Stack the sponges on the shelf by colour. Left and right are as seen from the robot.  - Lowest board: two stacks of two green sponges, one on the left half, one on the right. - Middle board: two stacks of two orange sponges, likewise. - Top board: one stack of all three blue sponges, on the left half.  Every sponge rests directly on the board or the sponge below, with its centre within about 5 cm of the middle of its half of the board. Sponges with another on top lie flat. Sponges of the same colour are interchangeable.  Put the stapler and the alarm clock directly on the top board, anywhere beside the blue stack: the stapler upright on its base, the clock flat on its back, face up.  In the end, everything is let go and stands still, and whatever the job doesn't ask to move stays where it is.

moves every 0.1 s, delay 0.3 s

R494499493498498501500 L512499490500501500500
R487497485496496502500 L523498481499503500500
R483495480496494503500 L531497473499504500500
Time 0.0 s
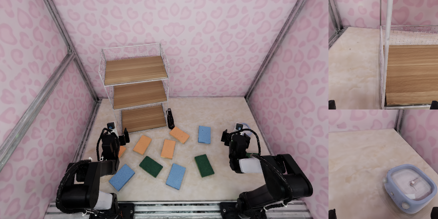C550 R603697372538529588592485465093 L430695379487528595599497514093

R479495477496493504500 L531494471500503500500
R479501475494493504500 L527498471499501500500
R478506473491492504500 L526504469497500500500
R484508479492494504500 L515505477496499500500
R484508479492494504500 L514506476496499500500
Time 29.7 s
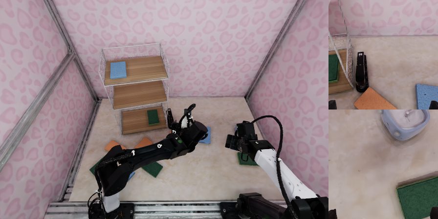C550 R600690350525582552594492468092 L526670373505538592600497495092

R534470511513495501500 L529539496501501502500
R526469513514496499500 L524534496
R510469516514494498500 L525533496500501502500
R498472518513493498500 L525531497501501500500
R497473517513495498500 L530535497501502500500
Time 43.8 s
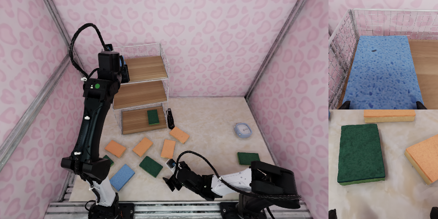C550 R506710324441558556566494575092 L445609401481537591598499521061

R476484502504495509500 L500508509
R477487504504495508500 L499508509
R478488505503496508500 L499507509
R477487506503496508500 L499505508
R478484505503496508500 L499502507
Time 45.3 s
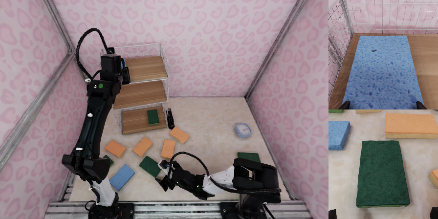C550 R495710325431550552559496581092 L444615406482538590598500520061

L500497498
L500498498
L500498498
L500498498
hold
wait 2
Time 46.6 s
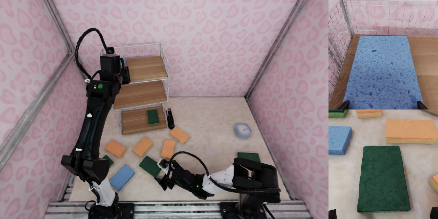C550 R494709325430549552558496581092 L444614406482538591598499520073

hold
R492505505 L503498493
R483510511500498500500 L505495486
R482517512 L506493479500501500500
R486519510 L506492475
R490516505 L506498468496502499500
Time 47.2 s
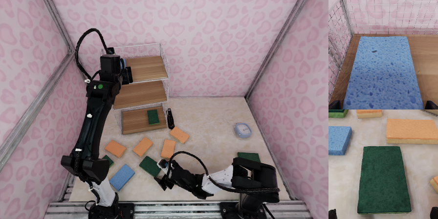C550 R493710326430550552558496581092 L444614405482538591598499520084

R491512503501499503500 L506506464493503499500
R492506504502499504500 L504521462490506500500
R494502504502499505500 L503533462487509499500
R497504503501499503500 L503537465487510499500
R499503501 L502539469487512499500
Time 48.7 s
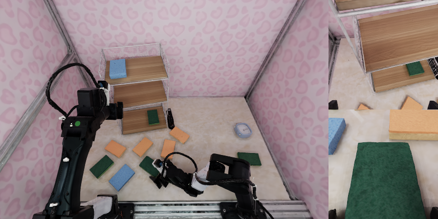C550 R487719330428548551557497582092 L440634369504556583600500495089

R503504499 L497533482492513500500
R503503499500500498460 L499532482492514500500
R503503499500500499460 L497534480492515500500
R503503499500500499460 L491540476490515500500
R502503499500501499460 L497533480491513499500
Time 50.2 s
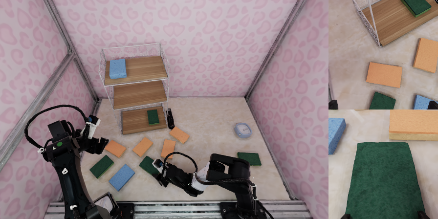C550 R487720330428548551556497583057 L421666347520571567594506466089

R502488500 L494539474492513495500
R502488500 L500532478493511494500
R500481501 L502531479493512494500
R499475501 L500531478494512494500
R498469501 L496538475493512493500
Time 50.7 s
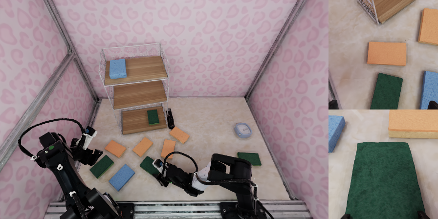C550 R488720330429550550557497582057 L413678339523577559589507456089

R496469502502500503490 L501531479493510493500
R494472502502500505490 L502531480493510494500
R492476503502500505490 L501532480493510495500
R491477504502500506490 L498536478492508495500
R490475504503500507490 L498536481492508494500
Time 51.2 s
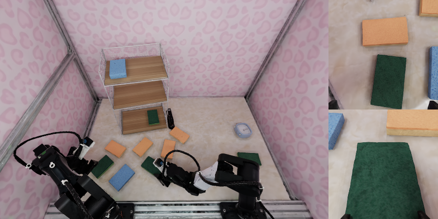C550 R490717329432554550557496582057 L408689333527580553584508446089

R489474504503500507490 L500529485494507495500
R490475504503500507490 L502525489495506495500
R491480504502500506490 L505520490495504494500
R493487503502500504490 L507517492495502492500
R495493502 L508515493496501491500
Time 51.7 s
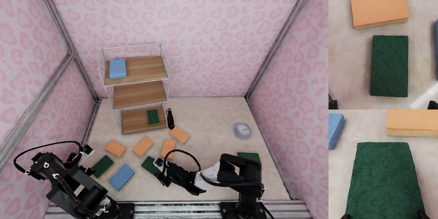C550 R490716329431553550557496582057 L403699329528584547579508439089

R497497501 L509515493496501490500
R498498501 L510515493496500490500
R498498501 L510515494496500490500
R498498501 L511515494496500490500
L512512493495500489500
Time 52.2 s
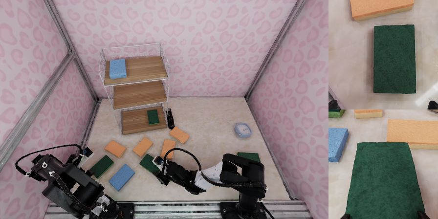C550 R488712330430550550557497582057 L400704328527584546577510437089

L513510493495500489500
L514507493495500489500
L515506493496499490500
R501502500 L515505493496499489500
R501502500 L515505493496499489500
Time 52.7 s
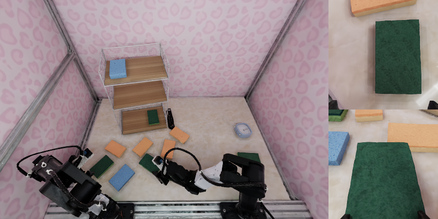C550 R488711330429549551557497582058 L398706329527585546577510437089

R501502500 L515505493496499490500
R501502500 L514502494497500491500
R501502500 L511500496498500494500
R501502500 L508500497499500495500
R501502500 L505499499
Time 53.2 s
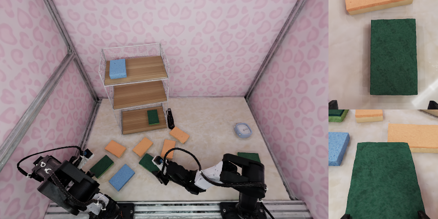C550 R488711330429549551557497582058 L400708328530585544577505437089

R501502500 L502499500
R501502500 L501499502
R501502500 L500499502
R501502500 L500499502
R501502500
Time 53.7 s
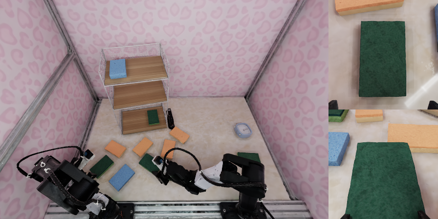C550 R488711330429549551557497582058 L402708326534584542578500437089

R501502500
R501502500
hold
R495493511500502500490 L501510503
R490485522500503501490 L502520505
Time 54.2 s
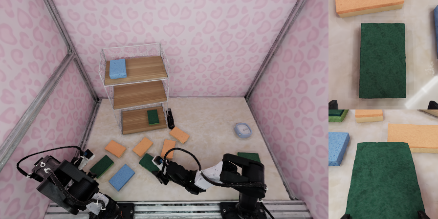C550 R488711330429549551557497582058 L403708326535584543578500437089

R488483523500503501490 L502522506
R487486529500504499490 L499522507
R488494530499504497490 L495520508501500503500
R488499528498504496490 L495519507501499503500
R487504531497506495490 L496518506
R486507533496507495490 L496517506501499503500
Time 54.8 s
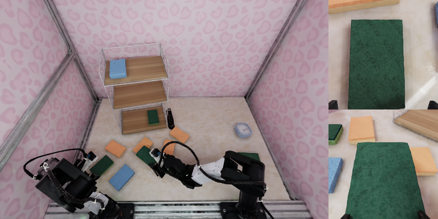C550 R483703339429544555561498579058 L405714327536583542577498436089

R486509531496508495490 L495514506
R488512533496510495490 L495513505
R488515535496512495490 L495512505
R488516533496512495490 L496510504
R489517535496512496490 L497507504
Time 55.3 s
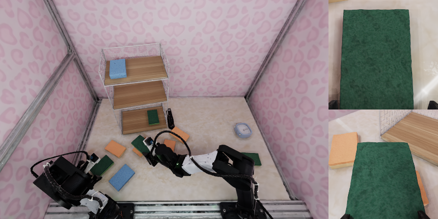C550 R475700352434543561567497574058 L405721327536583542577499436089

R490517537496513497490 L497504504
R491516535496512497490 L498504502
R491516537497510498490 L499503502
R491515537498509499490 L499503501
R492514535498507499490 L499503501
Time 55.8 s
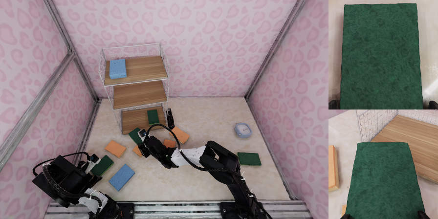C550 R468703366443544569576496565058 L404723328535583543577501436089

R492514537499506500490 L499503500
R491513538500505500490 L499503500
R491511535501504500490 L499503499
R490512536501502500490 L499503499499500501460
R490513537502501500490 L500502498499500501460
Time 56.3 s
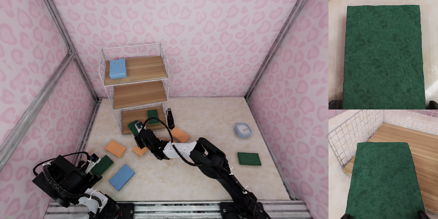C550 R462706381448542575581497558058 L404723329535583544577501437089

R491511529 L499502498498500501460
R493513525501499499490 L499502497498501501460
R492514523500498499490 L499501497498501501460
R489513522501498499490 L499498497498501501460
R490515521500498499490 L499496497
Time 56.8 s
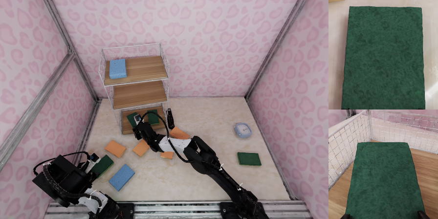C550 R459707396451536579584498554058 L404723329535582545578501437055

R494520515499498498490 L499491497
R495523510498498497490 L499486497
R497520505497498497490 L499486497
R497517502497498497490 L499482497
R498513501497498497490 L498480499
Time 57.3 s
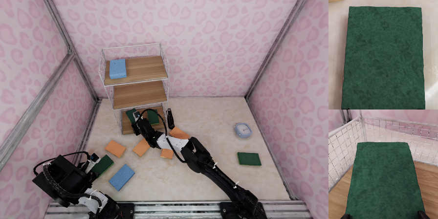C550 R455710405450531581585497553058 L404723329535583544577501437055

R498510502498498498490 L497477501
R498511502498498498490 L497477502
R498513502497498498490 L497477502
R499515502497498498490 L498478502
R500514502497499498490 L498480502
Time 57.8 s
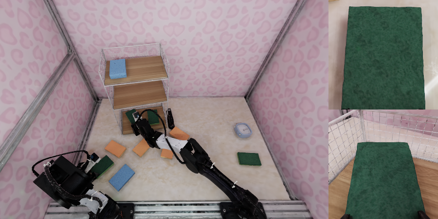C550 R454712406450531581584497553058 L405721328535584541577499436055

R501513501497499498490 L498482502
R501510501497499498490 L498484502
R501509501497499498490 L497485502
R501508501497499498490 L497486502
R501508501497499498490 L496486502502500502490
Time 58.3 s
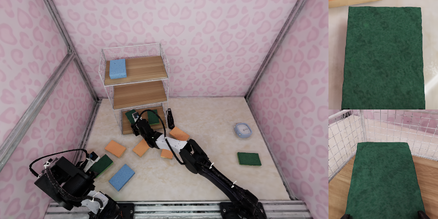C550 R453714407450532581584497554058 L405718328536584541577499436055

R501509500498499498490 L497488502
R501508500 L499493501
R500505499 L501497500
R500502499
hold
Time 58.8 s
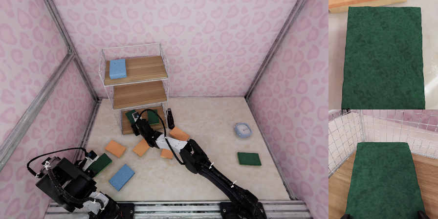C550 R454715407450534580584496554058 L404715328534584542577501436055

hold
L499500502
L499500502
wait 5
R500501499499500500523
R500501499499500500523
R500501499500500500520
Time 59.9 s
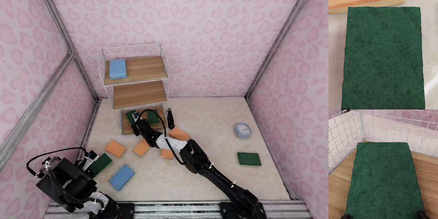C550 R454716407450534580584496554058 L404715328535584542577500436055

hold
hold
hold
R502497493
R504492487
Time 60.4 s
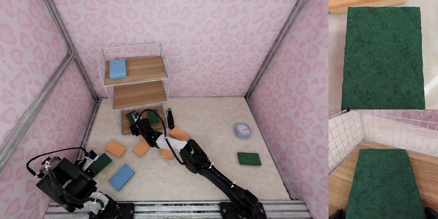C550 R454716407450534579584496554079 L404715328534584542577501436055

R509488484
R511483483
R509477481 L506490509501495499490
R508472479 L512480519502490498490
R507468480501500501500 L515472525502487498490
R513457472501501501500 L521467531503481498490
